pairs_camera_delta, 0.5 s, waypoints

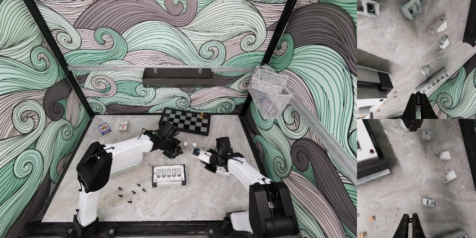R 128 226 845, -47 25 85, 36 -82 44, 6. L 10 179 862, 53 41 75, 49 -86 12, 7. Camera 854, 1 -69 -72

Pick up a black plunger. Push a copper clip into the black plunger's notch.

R: position x=-51 y=-37 z=-26 rotation rx=+19.9 ry=-12.4 rz=+10.0 grip=-6 | L: grip=-7
